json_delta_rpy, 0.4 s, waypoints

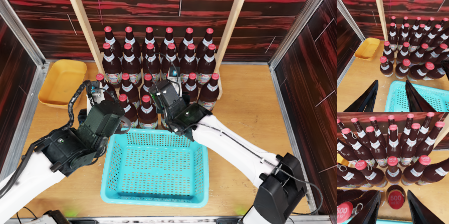R 410 -49 227, 80 2 -60, -1 -100 -4, 56. L 317 156 289, 82 11 -56, 13 -99 -1, 56. Camera -7 -12 867, 48 -4 -88, -1 -100 3

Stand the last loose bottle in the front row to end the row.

{"right": {"position": {"x": -27.8, "y": -4.2, "z": 34.7}, "rotation": {"roll": -1.8, "pitch": 1.7, "yaw": 1.1}, "grip": 0.60}, "left": {"grip": 0.60}}
